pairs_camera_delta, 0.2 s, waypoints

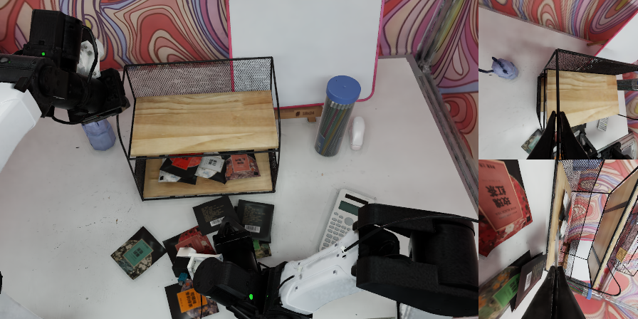R -21 126 790, -21 -58 79, -15 -78 -61, 3. L -214 -102 740, 29 1 96, 93 -26 -28, 4. Camera 790, -1 -57 -82

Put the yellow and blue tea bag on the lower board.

R: position x=-13 y=-55 z=+8 rotation rx=+4.1 ry=-4.6 rz=+2.2 grip=-3 | L: position x=+0 y=+5 z=+0 rotation rx=-1.9 ry=+0.0 rz=+0.4 grip=-4
